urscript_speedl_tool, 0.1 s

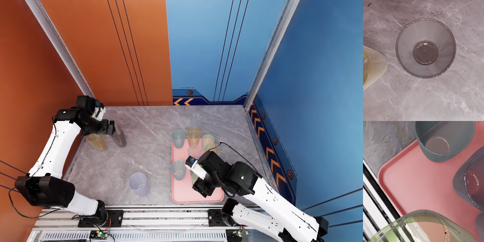R 70 672 236, -38 89 26, 58 1 81, 72. L -396 634 475, -1 91 42, 100 1 1, 93. Camera 880, -1 77 64, 100 1 0

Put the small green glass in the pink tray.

speedl(in_tool([0.000, 0.000, 0.000, 0.01, 0.02, -0.03]), a=5) # right
rq_move(97) # right
speedl(in_tool([0.000, 0.000, 0.000, -0.03, 0.01, 0.00]), a=5) # left
rq_move(1) # left
